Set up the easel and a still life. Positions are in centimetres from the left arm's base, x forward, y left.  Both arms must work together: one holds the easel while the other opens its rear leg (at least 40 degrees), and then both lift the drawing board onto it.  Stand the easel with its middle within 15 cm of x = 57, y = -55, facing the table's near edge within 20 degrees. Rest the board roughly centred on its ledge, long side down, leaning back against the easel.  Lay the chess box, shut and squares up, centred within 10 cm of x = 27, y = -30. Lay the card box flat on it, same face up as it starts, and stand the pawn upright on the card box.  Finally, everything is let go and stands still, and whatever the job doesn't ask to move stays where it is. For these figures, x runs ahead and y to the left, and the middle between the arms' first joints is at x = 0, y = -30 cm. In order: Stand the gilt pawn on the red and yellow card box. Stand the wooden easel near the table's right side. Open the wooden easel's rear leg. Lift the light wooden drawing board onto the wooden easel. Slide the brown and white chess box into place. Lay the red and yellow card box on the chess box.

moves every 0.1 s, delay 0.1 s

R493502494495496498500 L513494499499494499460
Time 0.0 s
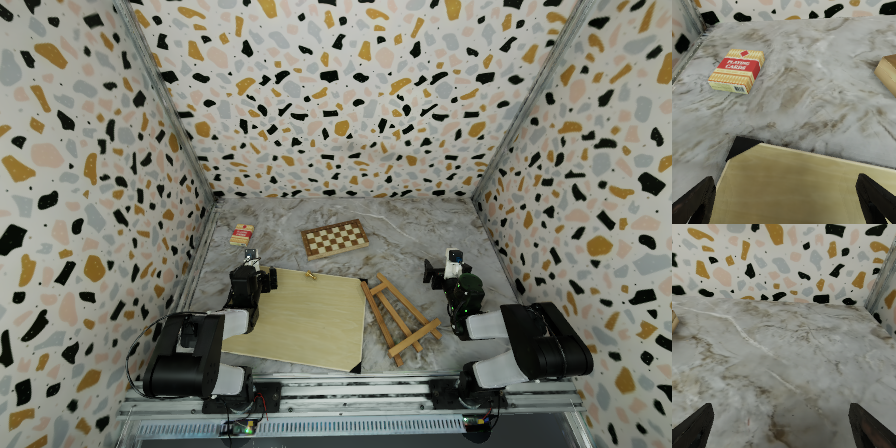C551 R591697376499523597600494502095 L438708371488548587599506511095

R487503489489493497500 L526488498499487498460
R486502488489492496500 L528484499499486498464
R482505486485490495460 L524479501501480498484
R479513484481488494460 L519483498499474498492
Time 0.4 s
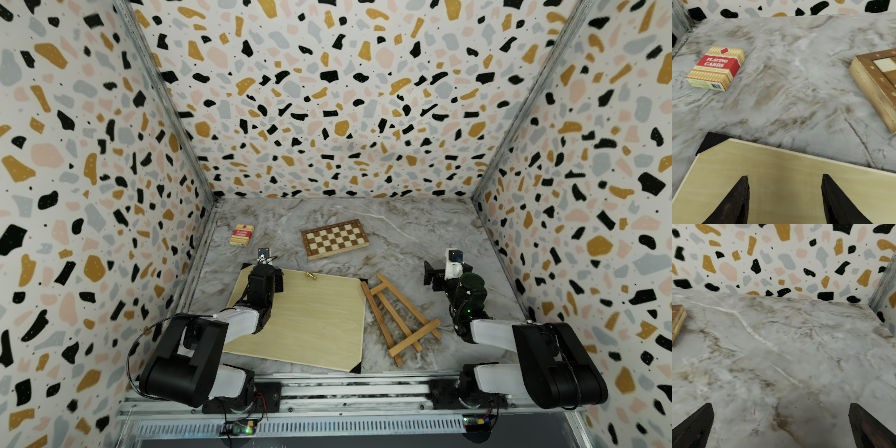C551 R588695373495529596599492507076 L449705371484550585599505515041

R481514485482489495466 L515489496498476499500
R481514483481489495486 L517496494497475499500
R480516481480488494492 L517502491496472499500
R481512483482489495500 L515502492497476500500
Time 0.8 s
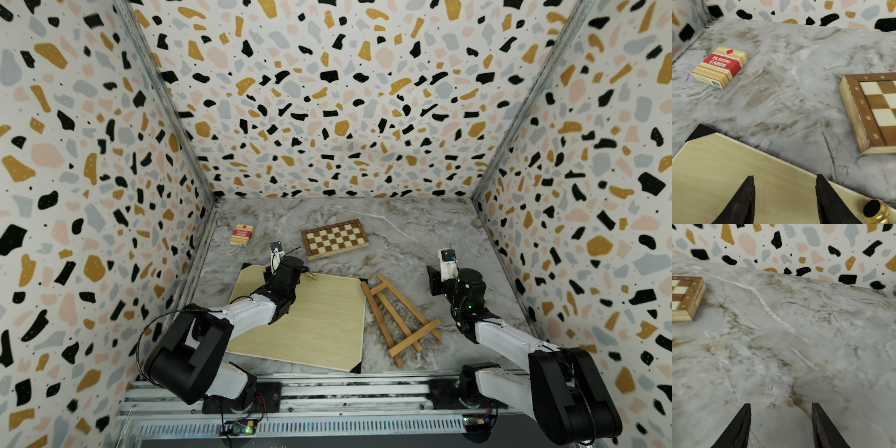C551 R583698369488545589598489519042 L460702372471553580594502533041

R481509482483488495500 L519502491498476500500
R480509480481488494500 L517505489498474501500
R482508482484489495500 L514505490498476502500
R481506481484488495500 L518508488498477502500
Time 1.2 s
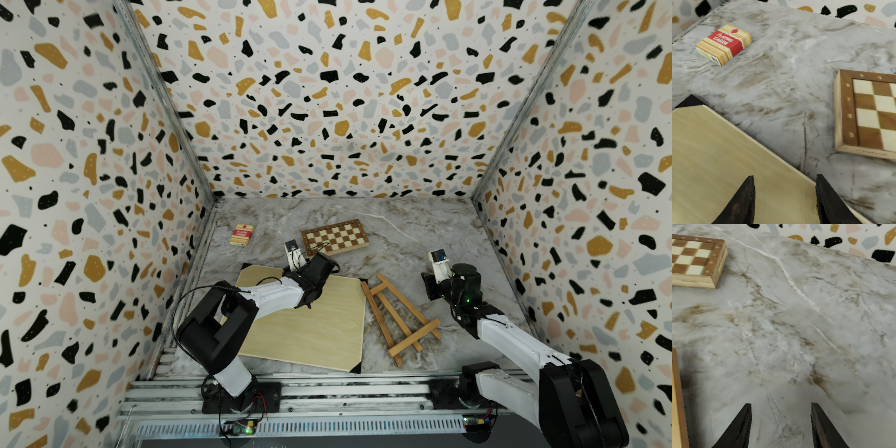C551 R577700365481559579594489531042 L473704372459556572587500549041

R482507479483488495500 L515510485498475503500
R483504482485489495500 L511509487499478504500
R482504481484489495500 L513512485498479504500
R483507480483489495500 L509512484498479505500
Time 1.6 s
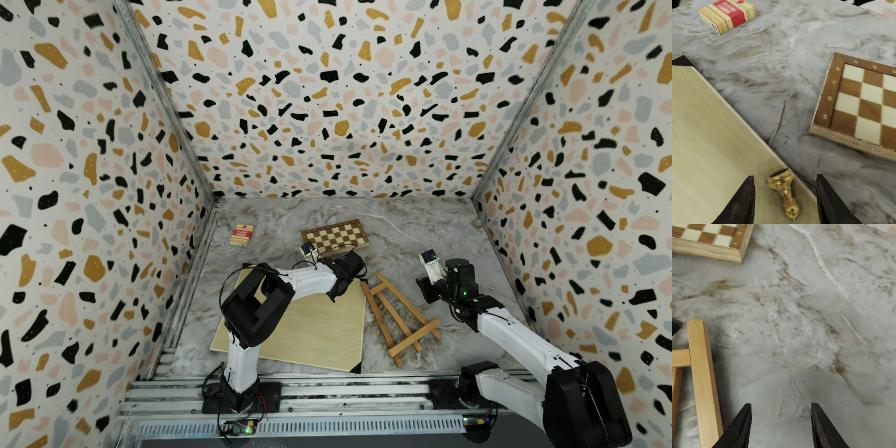C551 R572701361477570568590489541042 L482709371448559561576498565041

R484507480484489495500 L511510487498480505500
R484506479483489495500 L502506486498486506500
R484505479484489495500 L491500485497492507500
R484505480484490496500 L486495487497495507500
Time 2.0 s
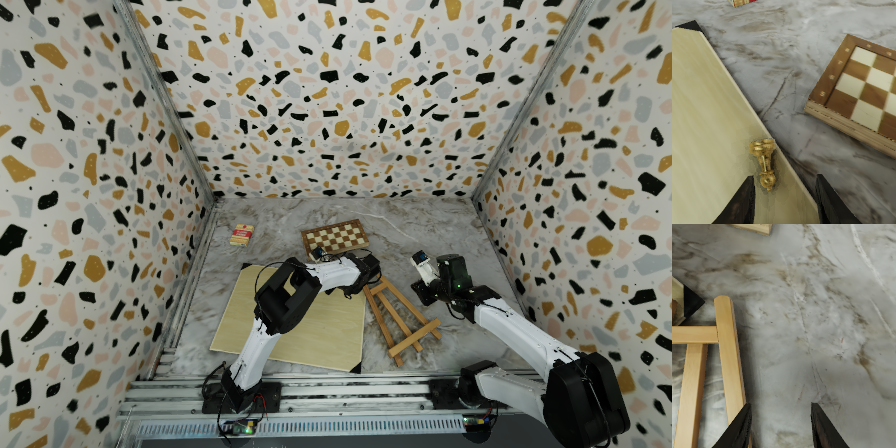C551 R567702356475580554585491552042 L488713370440559553565497576041

R489504484488492497500 L489495491497498506500
R491504485489493498500 L492495493497499506500
R492502487491494498500 L493496494497500505500
R490500488491493498500 L494496495498500505500
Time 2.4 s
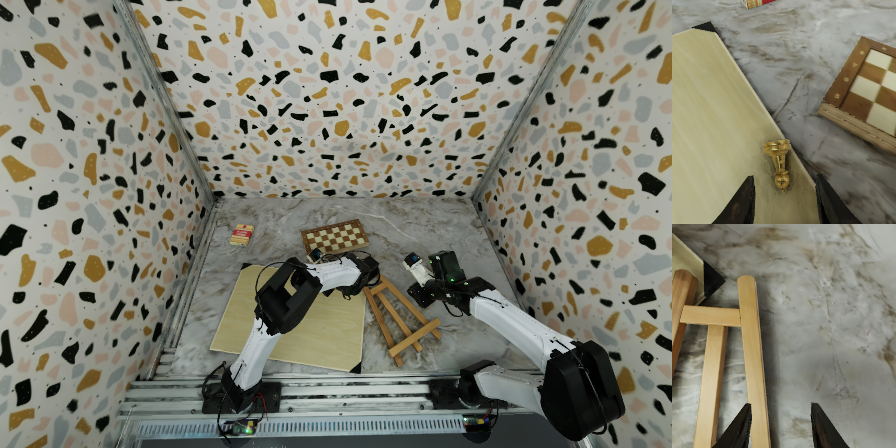C551 R565704353475586544582494557042 L486712369438559551563499577041

R489499489492493498500 L496497497498500504500
R490499489492494498500 L497497498499500503500
R491500488492494499500 L499498500
R493500490493495499500
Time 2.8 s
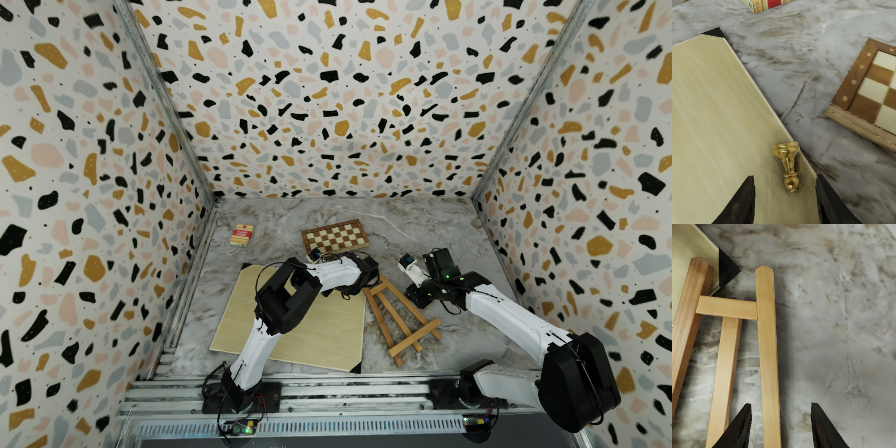C551 R562704350475589538579496561042 L485711368436559550563502578041

R495500492495496500500
R496499494496497500500
R496498495497497500500
R496497496498498500500
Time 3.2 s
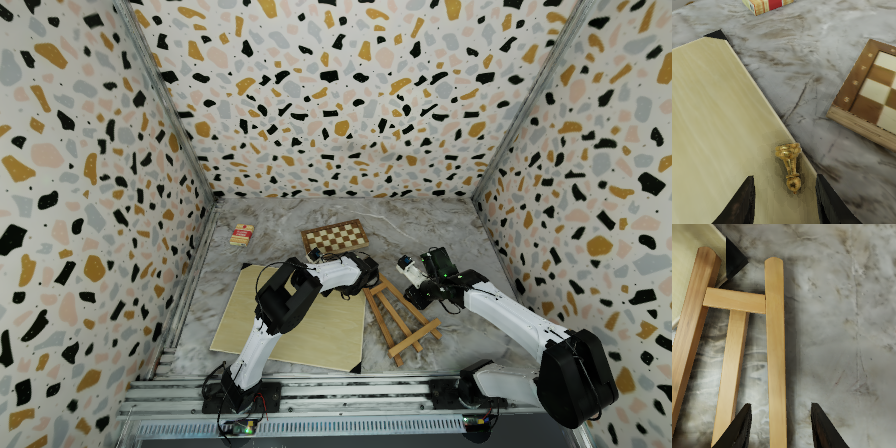C551 R562705349475590535578498563042 L485711368436558550563503578041

R496497497498498500500
R497498498
R498499499
hold
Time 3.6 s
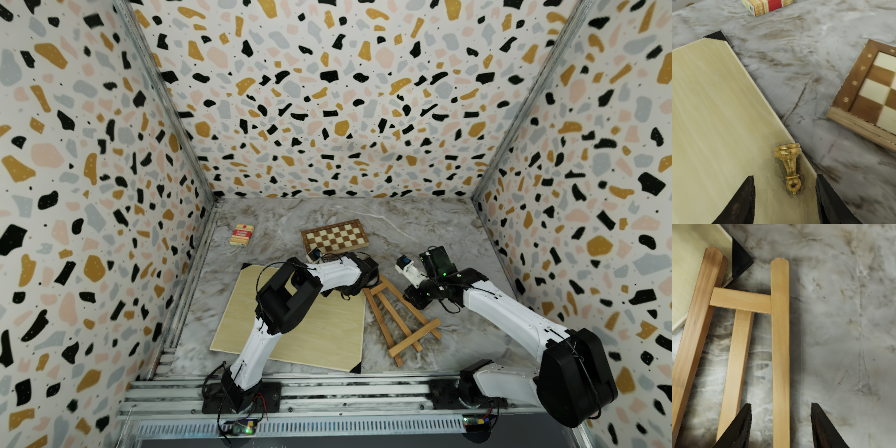C551 R561704349474591533577499564042 L485711368435558550563503578041

hold
hold
hold
hold
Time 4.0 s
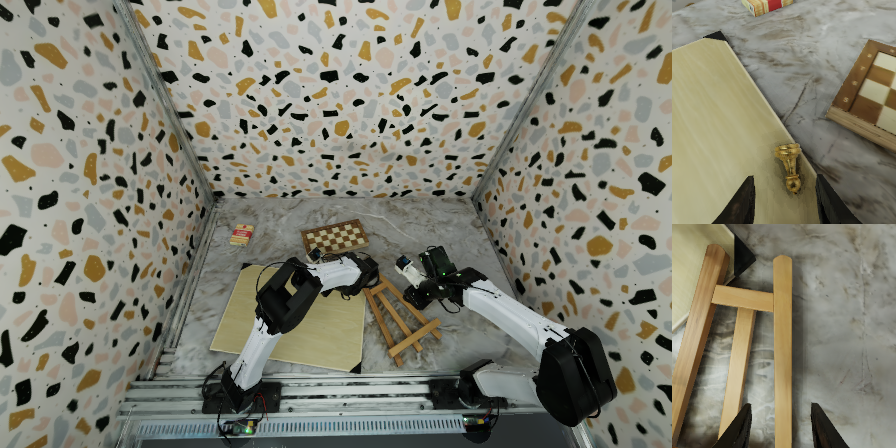C551 R561704348474591532577499564042 L485711368435558550563503578041

L500507503
L500513506500499500500
L500517507500498500500
L499514507
L498510506
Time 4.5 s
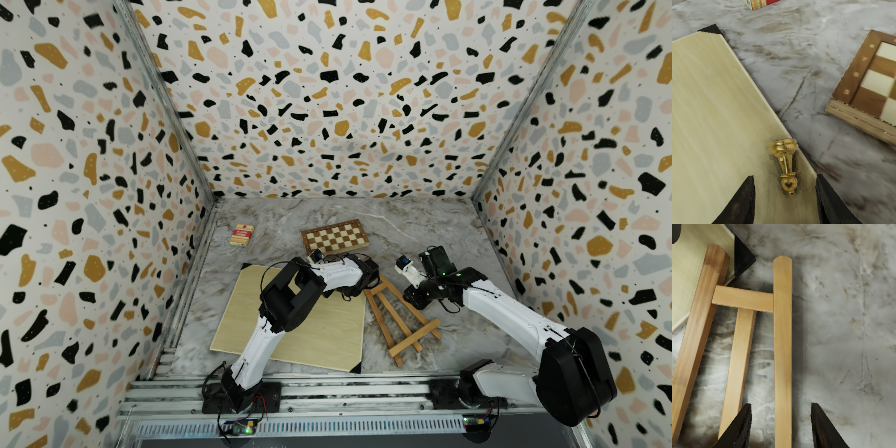C551 R561704348474591532577499564042 L486716369435557550563505578041

L497507505
L495508505
L494510504
L493512503
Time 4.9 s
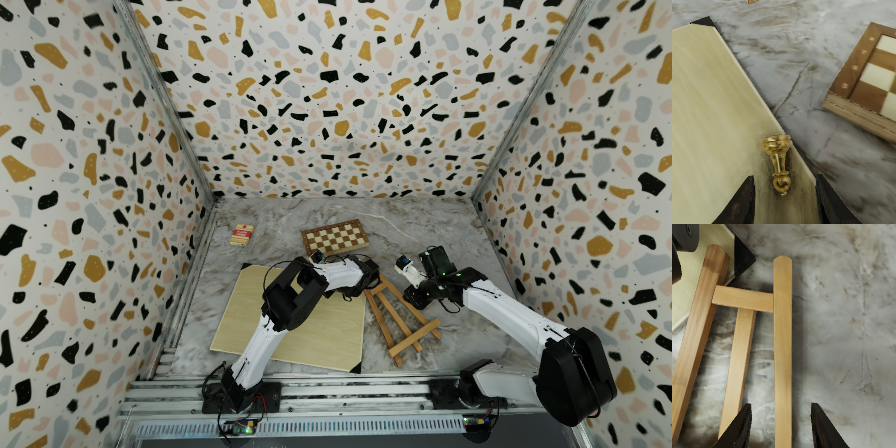C551 R561704348474591532577499564042 L486717370436558550563502578041

L492512502
L491510500
L491507500
L492505500
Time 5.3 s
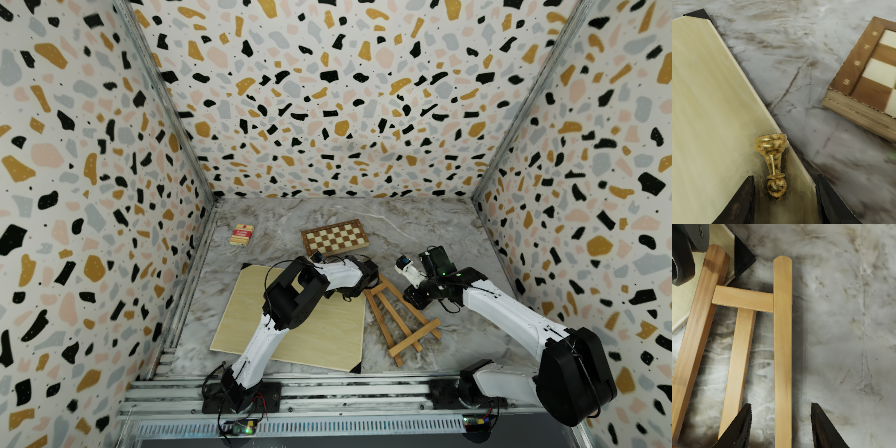C551 R561704348474591532577499564042 L486720371436558550562501578041

L493504500
L492504499
L492504499
L493503499
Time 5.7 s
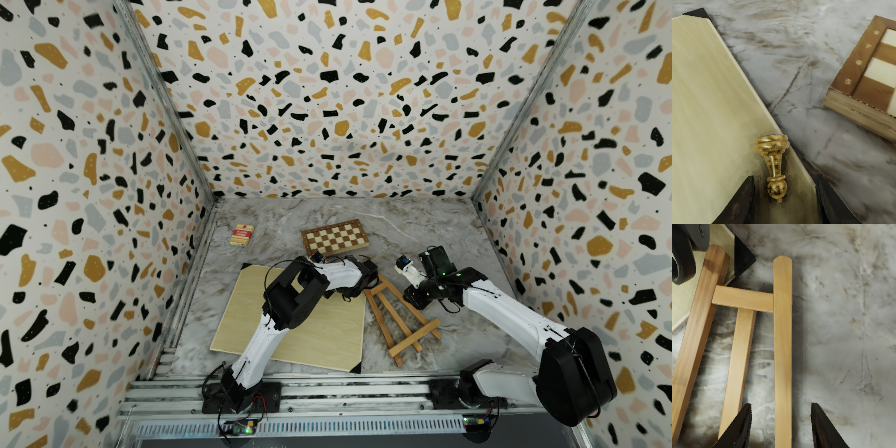C551 R561704348474591532577499564042 L485720371435558550562502578041

L496501500
hold
hold
hold
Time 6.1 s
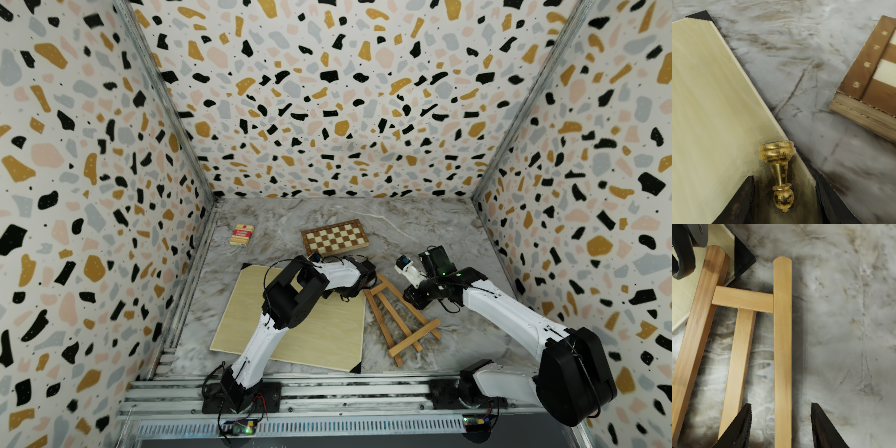C551 R561704349474591532577499564042 L484720371435557550562502578041

L500501499500500499466
L500501499500500499466
L500501499499499499484
hold
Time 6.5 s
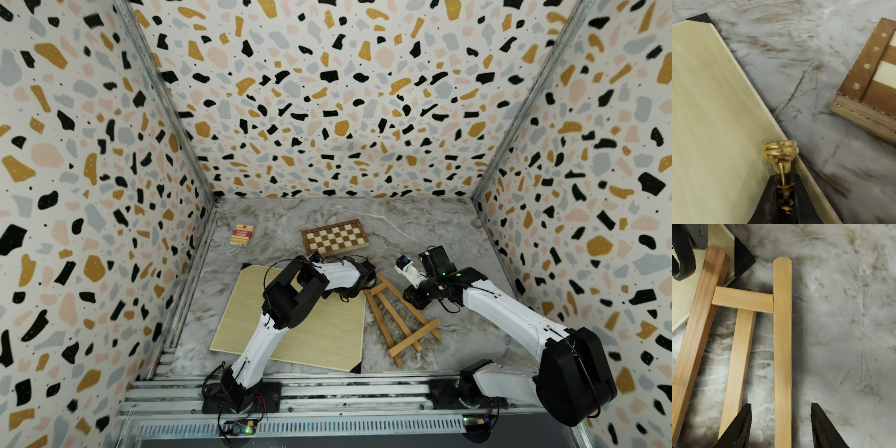C551 R561704349474591532577499564042 L484720371435556550562502578012

L501501499
hold
L501477499
L500453499
L494445504496503501490
L488442509495507503490
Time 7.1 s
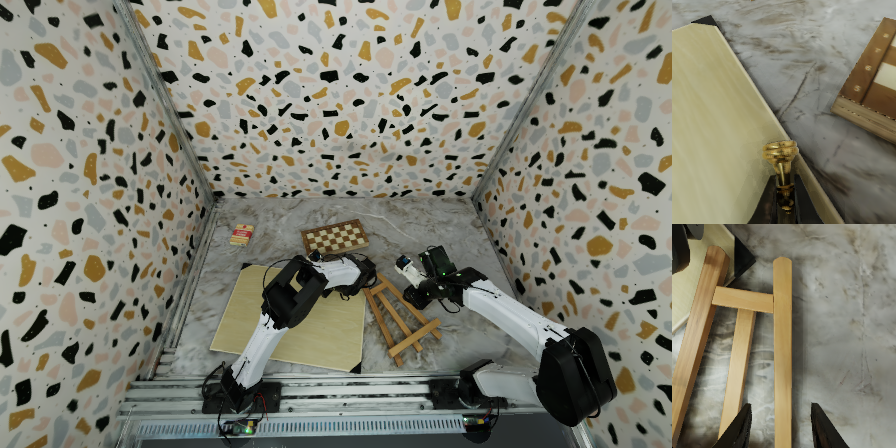C551 R561704349474591532577499564042 L484715371435559548562505578012

L483456511490512506490
L482471512485515509490
L482484512482518511490
L483490513481520510490
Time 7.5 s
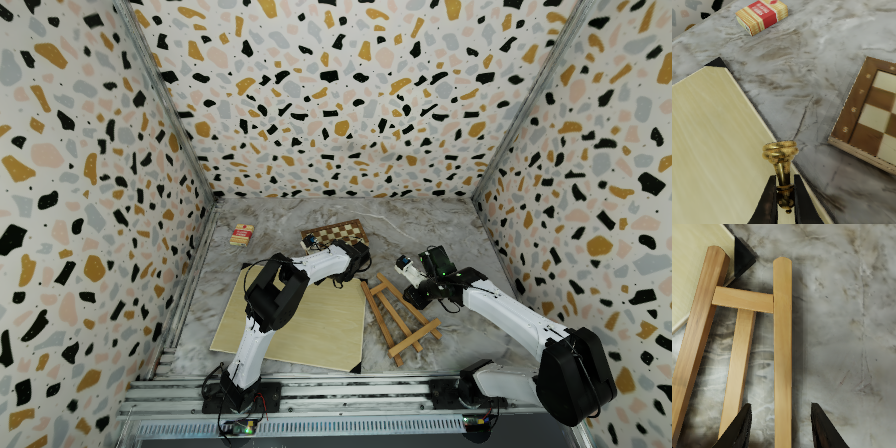C551 R561704349474591532577499564042 L477705374436561546568519570012

L483491515482520509490
L484488518483521508490
L485487519484521508490
L485488519484521508490
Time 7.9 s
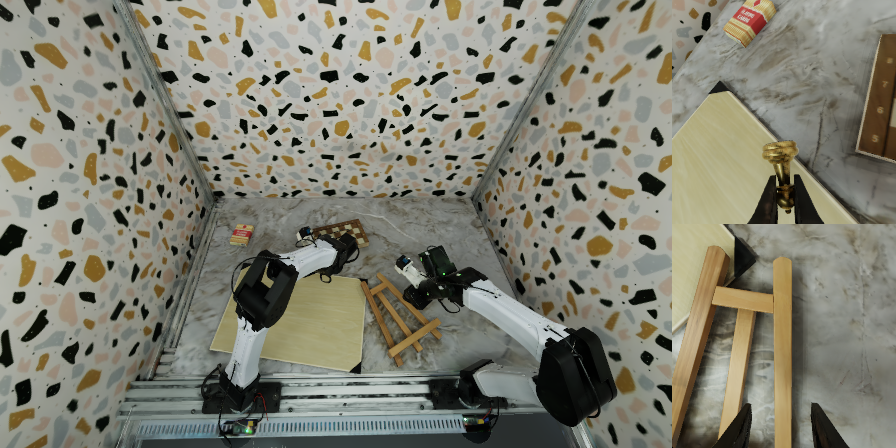C551 R560704349474591532577499564042 L470706377438566542576540551011

L485488519485521508490
L485488519485521508490
L484487519485521508490
L485487520485521508490
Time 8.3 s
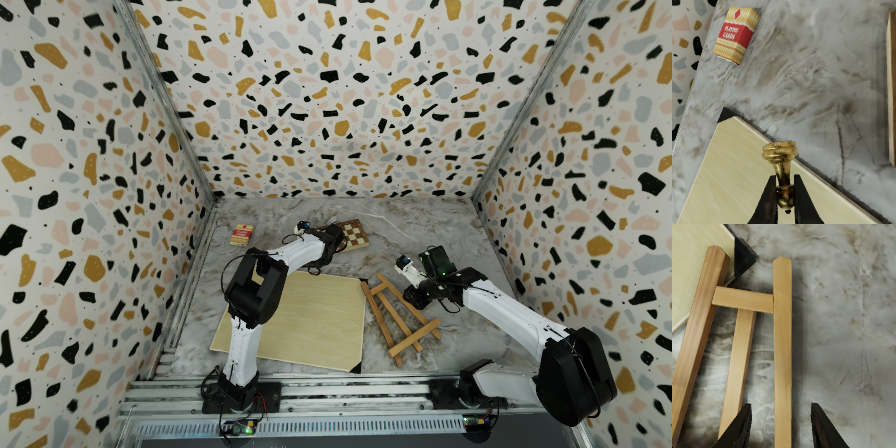C551 R560704349474591532577499564042 L462706381439569538579555527011

L485485521486521508490
L486484522486521507490
L486482524487521507490
L486482525487521507490
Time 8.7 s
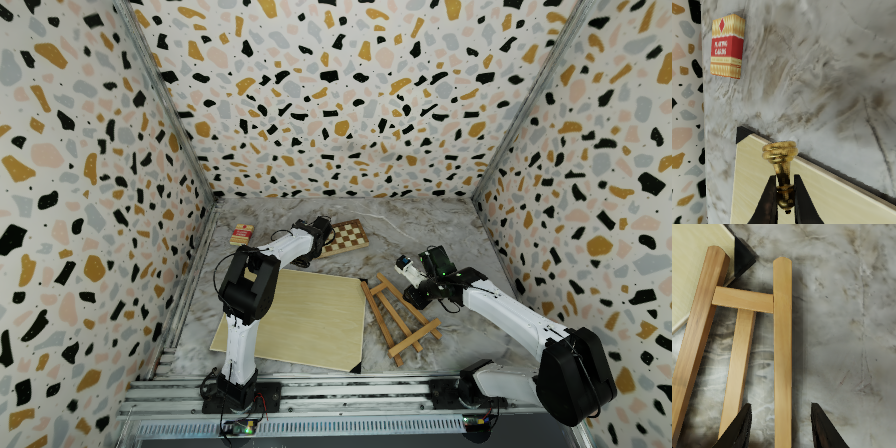C551 R560704349474591532577499564042 L455706384440573534577564500011

L485485525486521508490
L485488524486521508490
L485491523485521509490
L484495522483521510490
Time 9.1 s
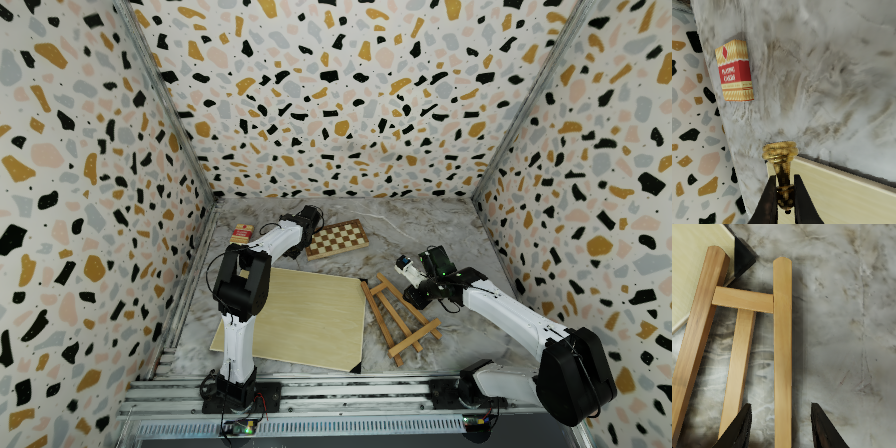C551 R560704349474591532577499564042 L448703390441574532571566475011

L484496522483521510490
L483495521483520510490
L482494520483520510490
L482494521483520510490
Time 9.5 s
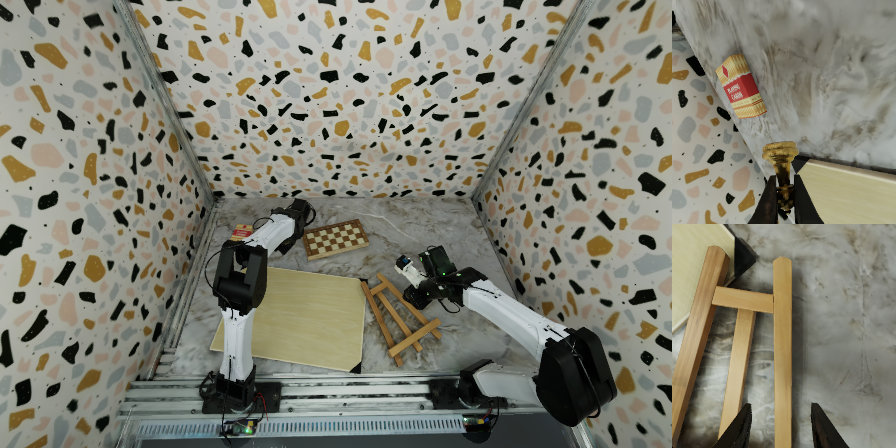C551 R560704349474591532577499564042 L441703395440575528558564450011

L482495520482520510490
L481495520482520510490
L481495520482520510490
L481495519482520510490
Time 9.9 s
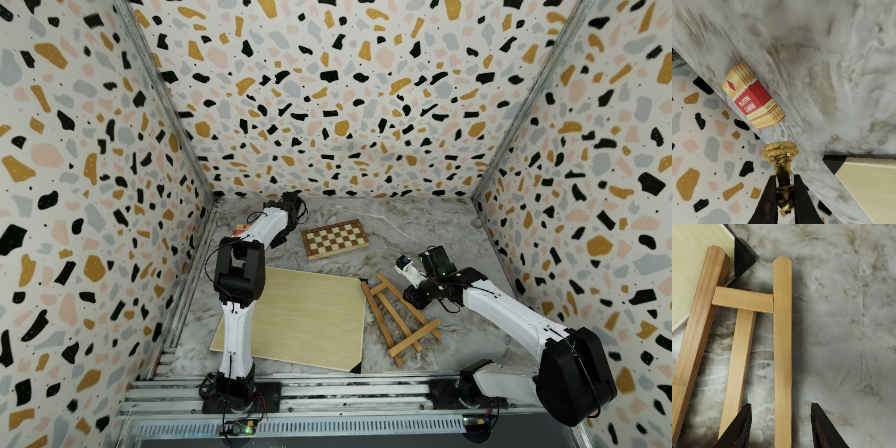C551 R560704349474591532577499564042 L434703400439575524542557429011

L481495519482520510490
L480495519482520510490
L480495519482520511490
L479494519482520511490
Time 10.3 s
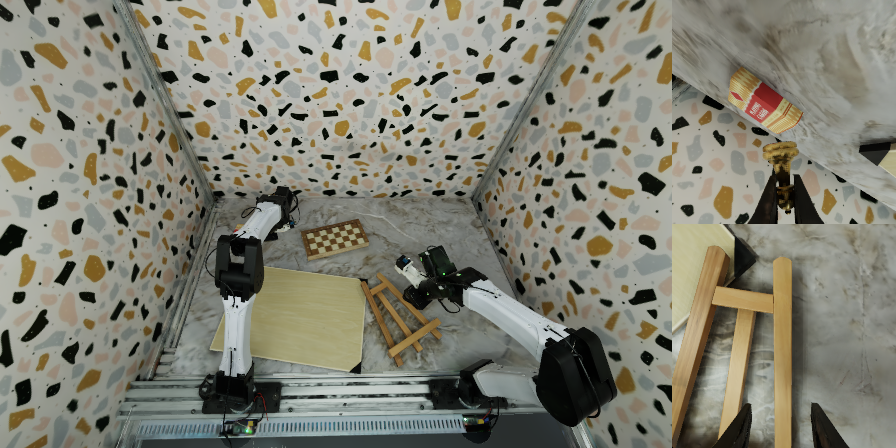C551 R560704349474591532577499564042 L428703404438575520524543413011

L478494519482520512490
L477493519482519512490
L477493518482519513490
L477493518482519513490
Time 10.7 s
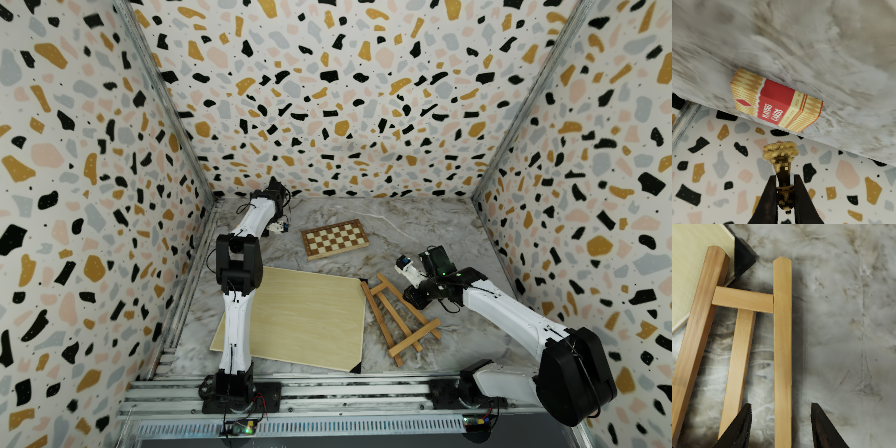C551 R560704349474591532577499564042 L421703410435574518505527404011

L476494516481519513490
L476493517481519513490
L478499515483518512490
L481504513484516512490
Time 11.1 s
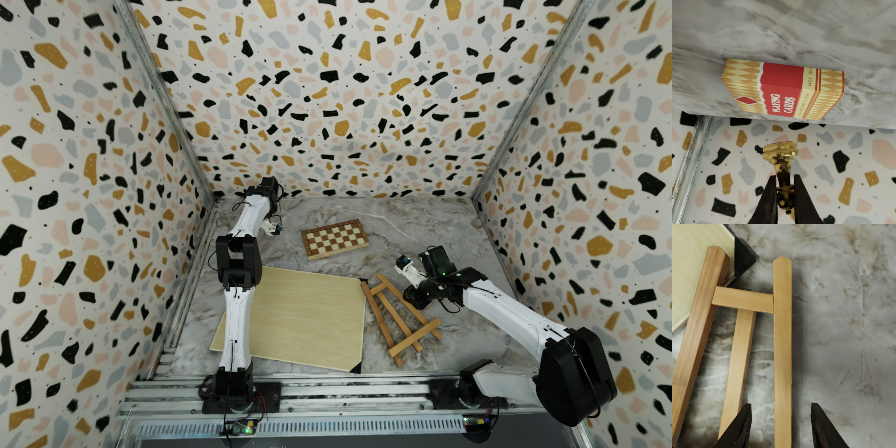C551 R560704349474591532577499564042 L414703414432572516486508401011

L488510510489511509490
L494512510496507507490
L497510509500504505490
L498506509503502504490
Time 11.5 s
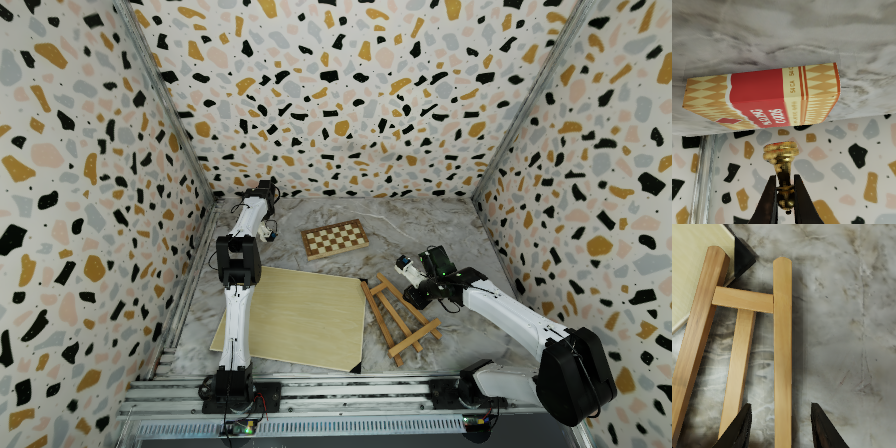C551 R560704349474591532577499564042 L411709414430571513476495403011

L498501510505501503490
L498498509505500503490
L498500507504500503490
L498501507504500503490
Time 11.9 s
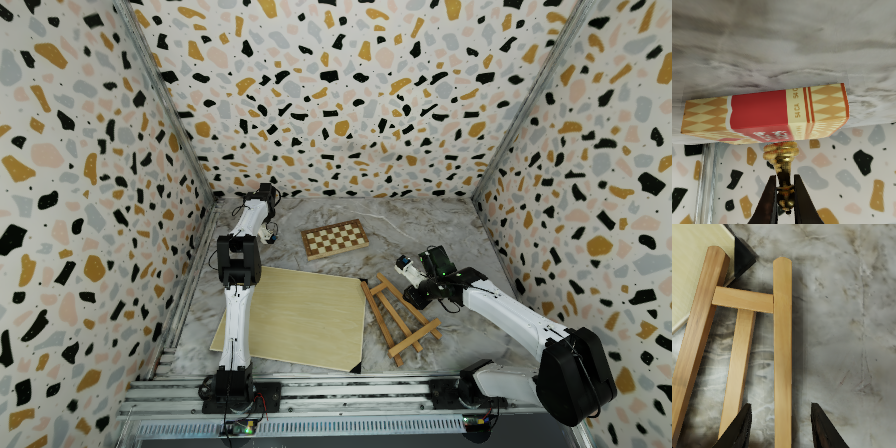C551 R560704349474591532577499564042 L411710415430570514475495403011

L498504506504500503490
L498503506504500503490
L498499507504500503490
L499499506504500502490
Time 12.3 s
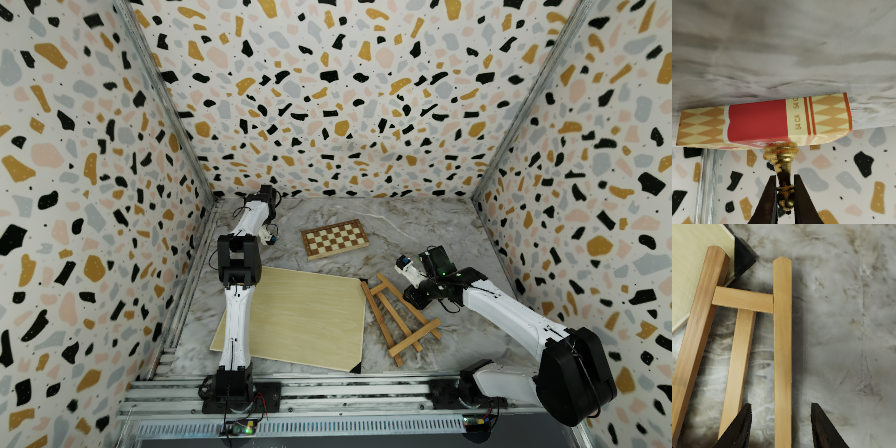C551 R560704349474591532577499564042 L411712415429569514475495403011

L500499506504500501490
L500499506504500501490
L500499505503500501490
L500499505
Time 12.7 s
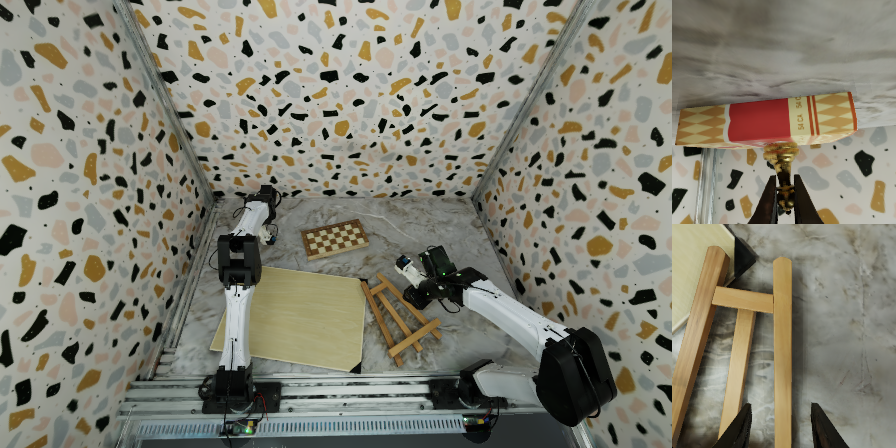C551 R560704349474591532577499564042 L411712415429568515476495403011

L501499504
L501499504
L501499502
hold
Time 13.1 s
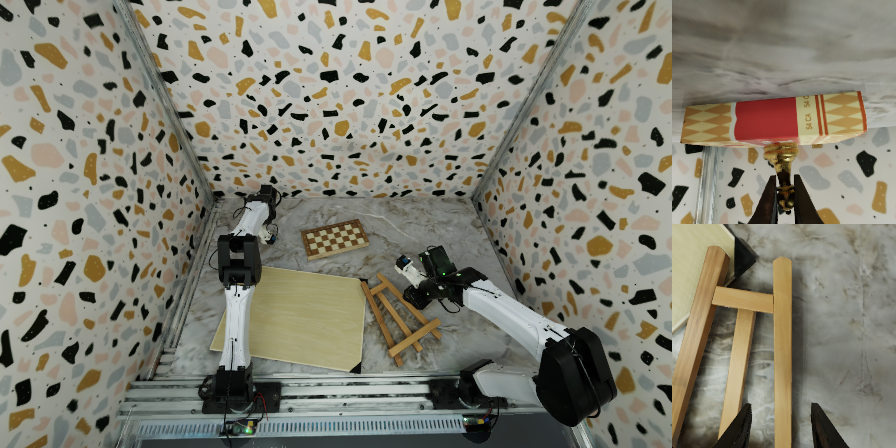C551 R560704349474591532577499564042 L411712416428568516476497403011

hold
hold
hold
L500500500500500500532
L500500500500500500532
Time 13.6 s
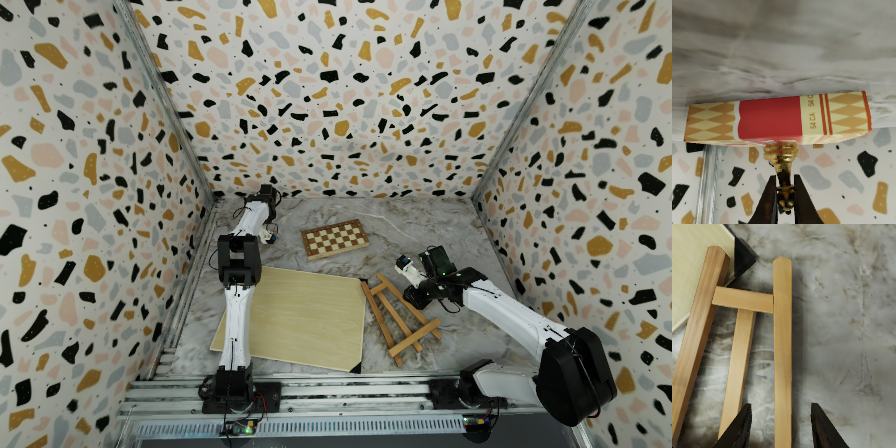C551 R560704349474591532577499564042 L411712416428568516476497403018

L500500500500500500524
hold
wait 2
R499512502 L506487498
R498524504500499500500 L514474496
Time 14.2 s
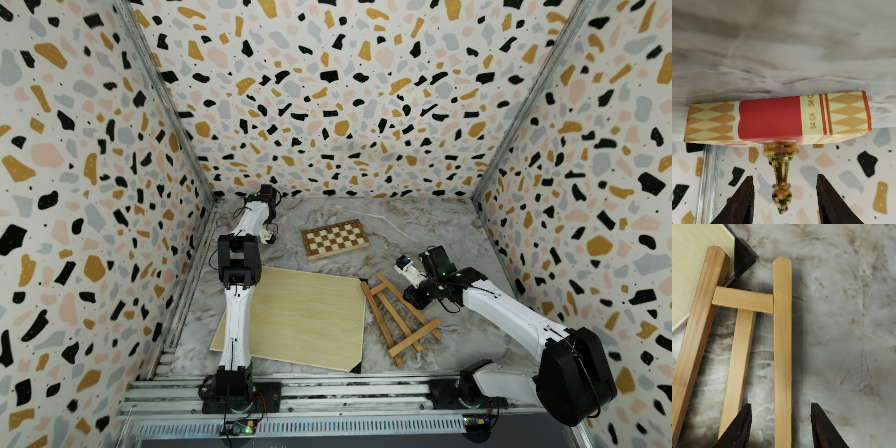C551 R560704349474591533577499564042 L411712416428568516476497403042

R498527503 L514471496
R498530501 L521463495
R497527502 L525462491501499499500
R497521502 L519467490
